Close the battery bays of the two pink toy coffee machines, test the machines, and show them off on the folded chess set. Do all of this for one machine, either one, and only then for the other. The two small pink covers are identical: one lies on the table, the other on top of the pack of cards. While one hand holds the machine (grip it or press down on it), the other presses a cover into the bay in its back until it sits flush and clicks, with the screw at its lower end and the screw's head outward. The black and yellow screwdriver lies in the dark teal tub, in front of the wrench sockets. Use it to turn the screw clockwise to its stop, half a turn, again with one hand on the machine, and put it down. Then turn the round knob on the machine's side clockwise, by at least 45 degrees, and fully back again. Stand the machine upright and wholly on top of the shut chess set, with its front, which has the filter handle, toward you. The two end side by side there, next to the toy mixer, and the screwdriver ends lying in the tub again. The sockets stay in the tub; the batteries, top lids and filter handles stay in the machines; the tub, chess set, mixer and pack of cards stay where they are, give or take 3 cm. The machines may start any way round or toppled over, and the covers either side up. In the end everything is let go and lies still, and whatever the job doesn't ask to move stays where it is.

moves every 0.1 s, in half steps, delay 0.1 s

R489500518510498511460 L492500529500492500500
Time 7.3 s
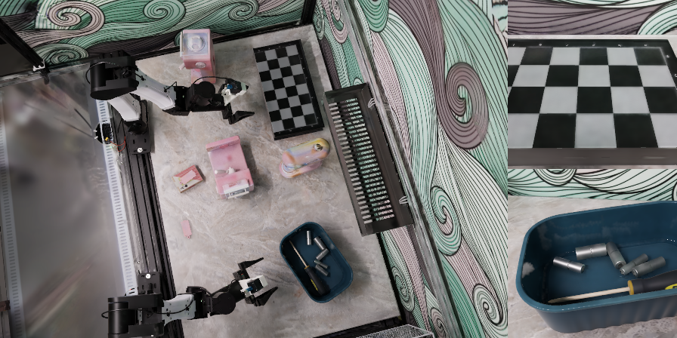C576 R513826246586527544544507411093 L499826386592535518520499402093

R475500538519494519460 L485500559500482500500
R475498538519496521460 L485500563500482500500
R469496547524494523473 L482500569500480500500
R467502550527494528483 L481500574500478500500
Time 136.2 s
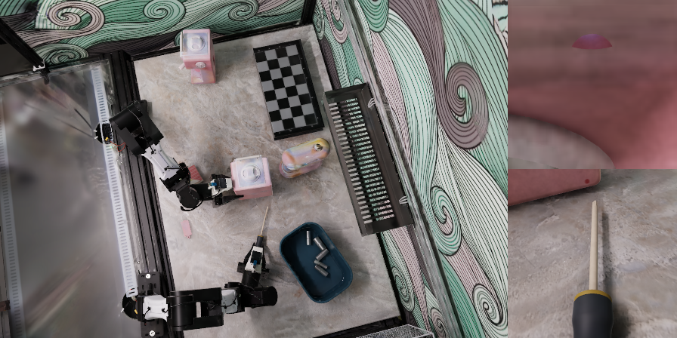C576 R504853270521534592597501477024 L491832312597521512513500401046

L498510500
L498510500
L498510500
L498510500
L498510500
L498508500
L498508500
L498508500
L498508500
L498508500
L498508500
L498508500
R500498500 L498508500502502502539
R500494500 L498508500502502502539
R500494500 L500506500502502502532
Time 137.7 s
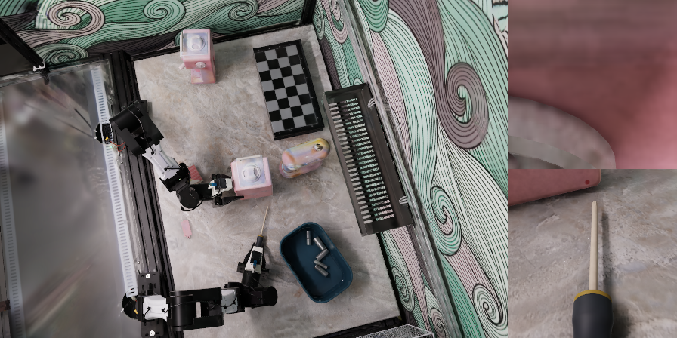C576 R504853270521534592597501477024 L490835313596524512512504401082

R500496500 L504484497
R500494500500500500516 L483468493491500493500
R498496500500500500516 L460464490491500493500
R500496500500500500514 L442458491491498493500
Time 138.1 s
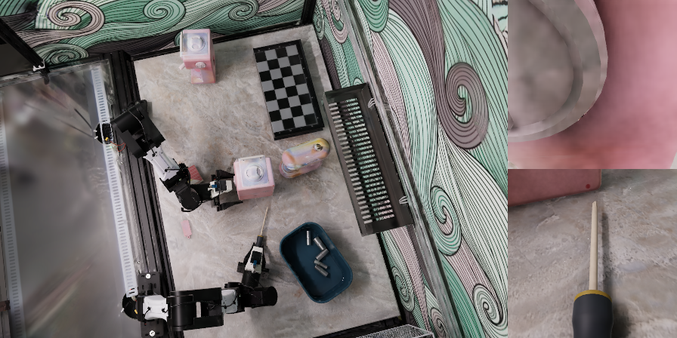C576 R504853270521533592597501478032 L489837312596525511510506401084

R502496500 L437456498491494491500
R504476497 L453456507476488489481
R503454495 L468460517464484487481
R501436494 L485462521451482485489
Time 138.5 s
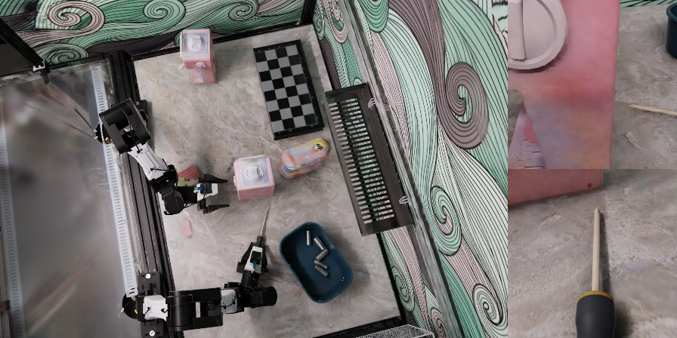C576 R503853269521536591597504476039 L478833308597525506507498400066

R503418493503498493500 L493460519445482482500
R504404475504496487500 L498458516445484482500
R502402461506494485500 L500454512445486482500
R502406457507494483500 L501452508449488482500
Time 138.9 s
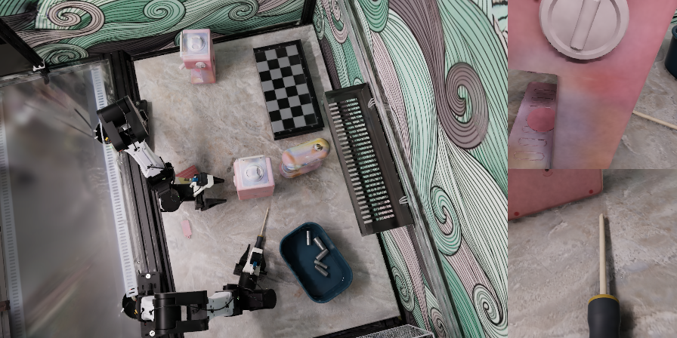C576 R502845265522540589596508473039 L477832311597522507512478403065

R503424477509490482500 L499452508444488480500
R500440498509488482500 L499454508440488481500
R503452508511488482500 L497452509438486479500
R510450511511488478500 L497448509434486480500
